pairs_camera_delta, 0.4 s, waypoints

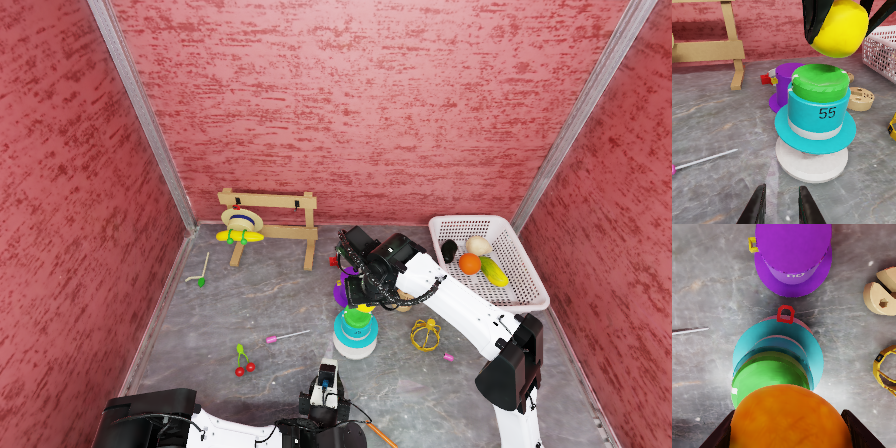R 71 178 799, -8 48 87, 99 -8 14, 56. L -12 322 742, 14 -54 83, 99 13 -8, 17. Camera 888, 2 -69 -72

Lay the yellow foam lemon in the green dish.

R: position x=-16 y=+9 z=-1 rotation rx=+2.0 ry=-2.4 rz=-4.1 grip=-11 | L: position x=+0 y=+0 z=+0 rotation rx=+0.1 ry=-0.1 rz=+0.0 grip=-1
